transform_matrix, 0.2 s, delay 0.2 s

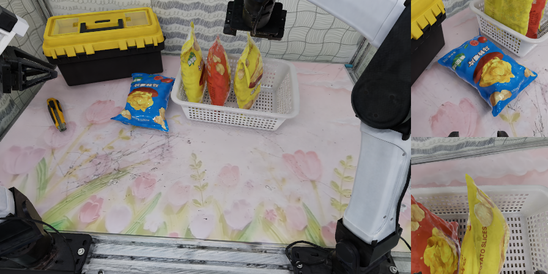R 464 -121 254, 64 -8 -77, -14 -99 -1, 80. L 328 344 215, 56 -69 -46, -77 -64 2, 31. Camera -122 -27 556, 63 2 -77, 5 -100 2
right matrix: 0.757 -0.137 0.639 0.464 -0.110 -0.991 -0.082 -0.121 0.644 -0.008 -0.765 0.254; gripper: 0.080
left matrix: 0.304 -0.771 0.559 0.328 -0.343 -0.636 -0.691 0.344 0.889 0.018 -0.458 0.215; gripper: 0.031

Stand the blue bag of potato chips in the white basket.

right matrix: 0.673 0.179 0.718 0.417 0.193 -0.979 0.064 -0.072 0.714 0.095 -0.693 0.261
left matrix: 0.304 -0.771 0.559 0.328 -0.343 -0.636 -0.691 0.344 0.889 0.019 -0.458 0.215
